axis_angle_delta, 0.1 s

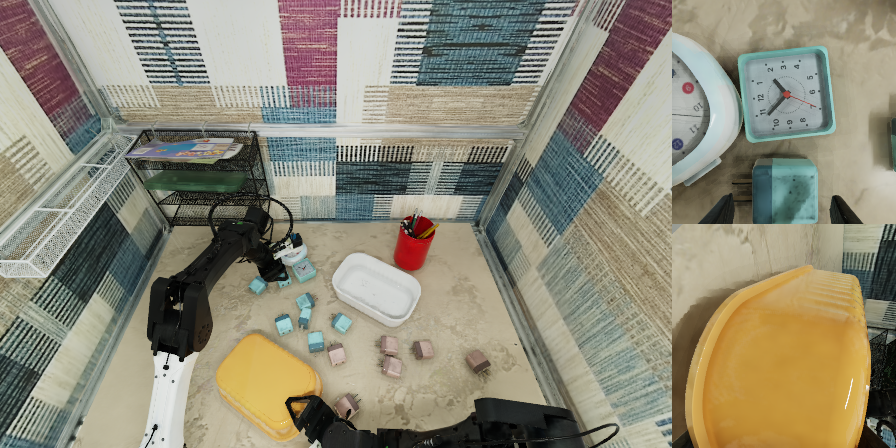R 123 52 70, 51 74 -44, 24 37 90, 76. L 505 130 56, 17 -39 -90, -91 -41 1, 57. Camera -44 -18 840, 69 -2 -73, -2 -100 1

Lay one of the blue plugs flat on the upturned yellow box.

right position: 0.0 0.0 0.0; gripper: 3.6
left position: -0.3 0.0 -0.2; rotation: -0.02 0.90 -0.44 0.9; gripper: 5.8
